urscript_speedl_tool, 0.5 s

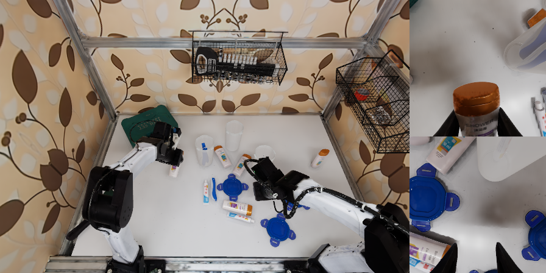R 215 809 380, -3 92 40, 99 -1 11, 46. L -127 801 524, 27 89 37, 93 -14 -35, 41. Camera 887, -1 78 63, 100 1 0

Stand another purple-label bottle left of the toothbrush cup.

speedl(in_tool([-0.007, -0.125, -0.005, 0.09, -0.34, 0.05]), a=5) # right
rq_move(133) # right
speedl(in_tool([0.024, -0.036, -0.030, 0.11, 0.36, -0.06]), a=5) # left
rq_move(162) # left
